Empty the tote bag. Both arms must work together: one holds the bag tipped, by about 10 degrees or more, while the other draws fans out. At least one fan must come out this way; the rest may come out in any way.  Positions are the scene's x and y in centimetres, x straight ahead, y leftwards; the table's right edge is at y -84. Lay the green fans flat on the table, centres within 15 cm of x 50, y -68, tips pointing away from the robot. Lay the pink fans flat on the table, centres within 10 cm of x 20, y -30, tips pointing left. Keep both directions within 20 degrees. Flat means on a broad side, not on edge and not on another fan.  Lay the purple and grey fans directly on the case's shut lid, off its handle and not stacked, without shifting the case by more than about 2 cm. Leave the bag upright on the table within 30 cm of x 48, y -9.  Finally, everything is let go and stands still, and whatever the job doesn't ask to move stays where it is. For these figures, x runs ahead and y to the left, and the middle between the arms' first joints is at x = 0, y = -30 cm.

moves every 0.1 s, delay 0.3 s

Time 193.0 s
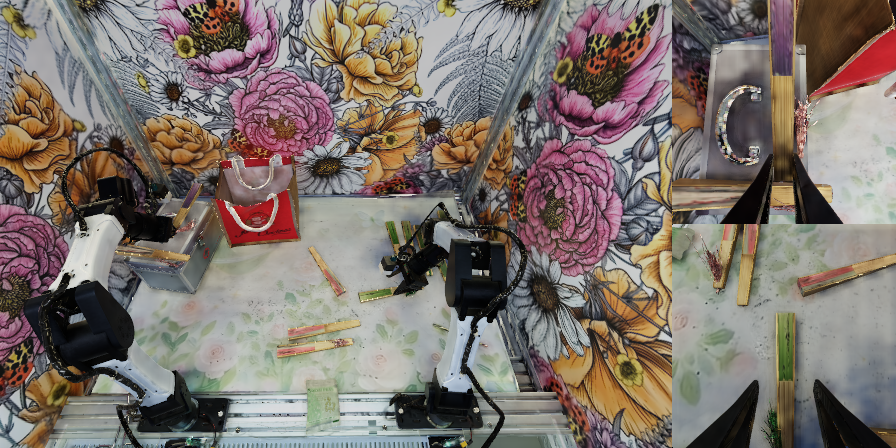C550 R542708364440579486479502598057 L386670387508584554599499486019

R484522495
R484523493
R484518494
R486514498
R489512498 L501508500
R493510498 L500513500
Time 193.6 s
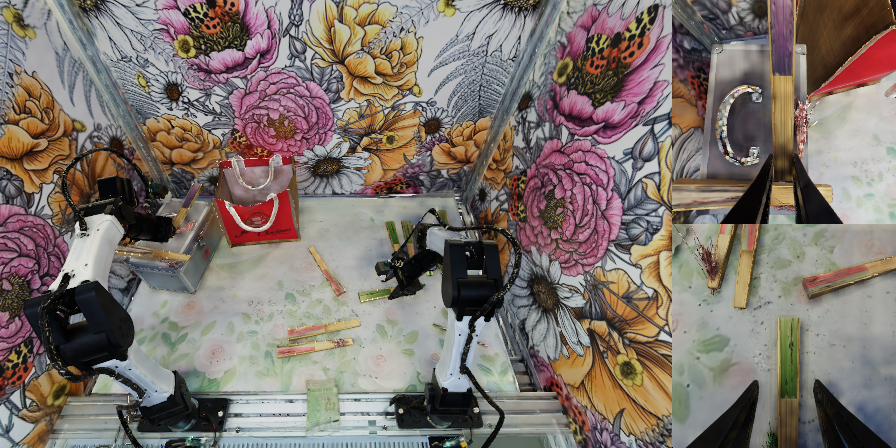C550 R538712363441580485478502597057 L386670387508584554599499486019

R497508499 L500516500
R499508498 L499512502
R499508496498501502500 L499507504
R499509495498501502500 L499505504
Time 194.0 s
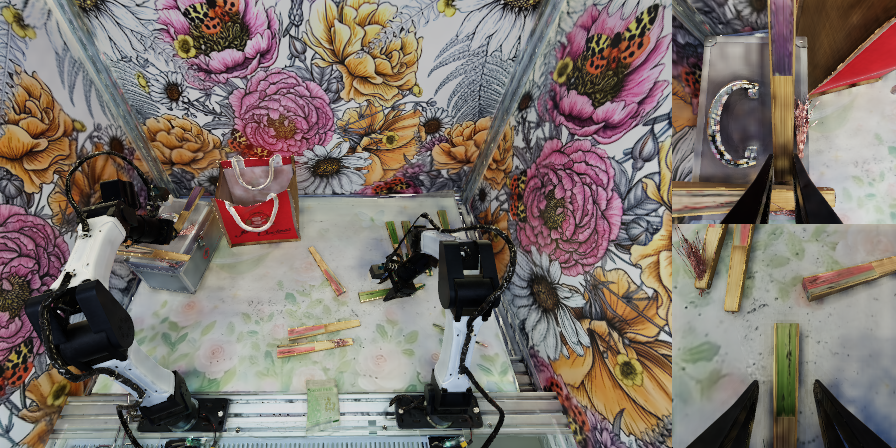C550 R535715363442580487478500598057 L386674386509585553599498486019

R499510494498501502500 L499505503
R499510494497501502500 L499504503
R499511494497501502500 L499501502
R499511495497501502500 L499497503
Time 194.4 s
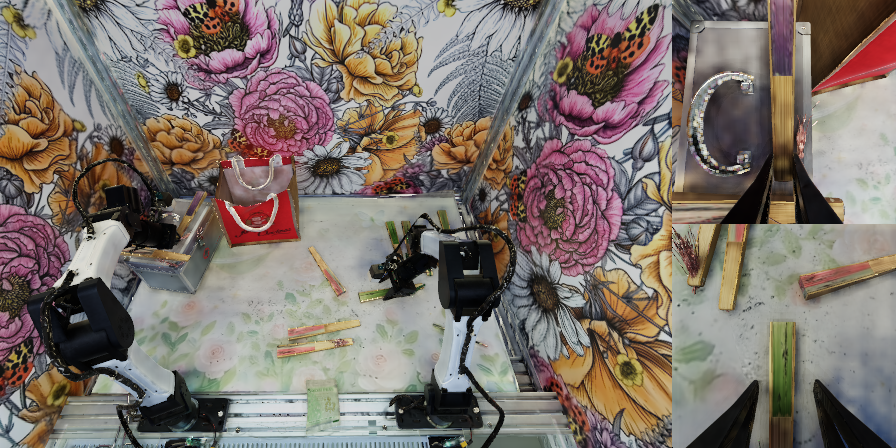C550 R535716364442581488478499598057 L386678386509585552599498486019

R499510495497501502495 L499496502502500500514
R499509494497501502495 L500497502501500500511
R499508494497501502492 L500497501501500500506
R499507493496501502492 L501497500
